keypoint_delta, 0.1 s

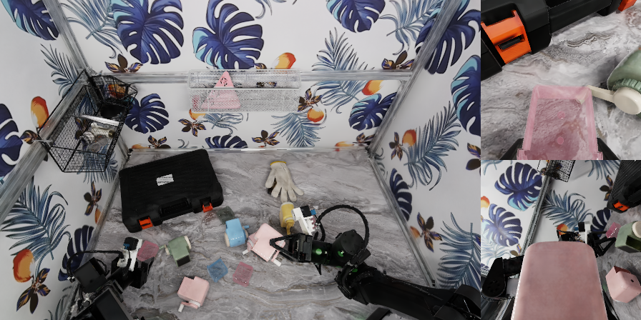R 86 646 292, -98 -8 16, -2 94 35, 54. L -318 836 327, 24 57 78, 96 -1 -29, 54. Camera 872, 0 74 67, 100 0 0

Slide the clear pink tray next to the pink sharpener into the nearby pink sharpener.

R500500500499539514501461485 L512463496468494512549488494
